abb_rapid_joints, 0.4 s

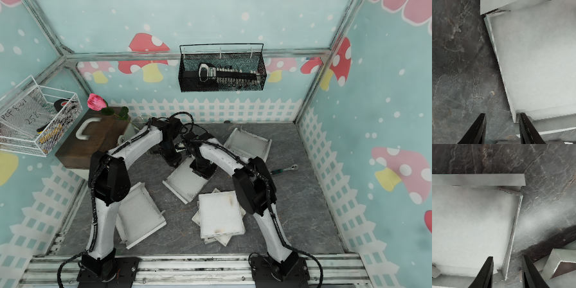R joints 40 129 110 -70 0 69, 344 -26 66, 1 2 -100, -51 -86 -2, 31. L joints -24 132 117 -75 0 26, 410 122 71, 0 0 -100, -76 -65 0, 34. Camera -53 -79 796, 62 0 -78, 0 -100 0
T_ROB_R: MoveAbsJ [39.5,128.9,110.4,-70.2,-0.4,68.8], vmax, fine, tool0;
T_ROB_R: g_MoveTo 30.9;
T_ROB_L: MoveAbsJ [-24.3,131.6,116.9,-74.6,0.1,26.0], vmax, fine, tool0;
T_ROB_L: g_MoveTo 34.4;

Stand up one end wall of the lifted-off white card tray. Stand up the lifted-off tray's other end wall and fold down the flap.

T_ROB_R: MoveAbsJ [35.1,124.9,106.9,-68.2,0.7,42.9], vmax, fine, tool0;
T_ROB_R: g_MoveTo 24.2;
T_ROB_L: MoveAbsJ [-21.9,122.8,103.3,-69.2,-0.8,50.0], vmax, fine, tool0;
T_ROB_L: g_MoveTo 34.7;
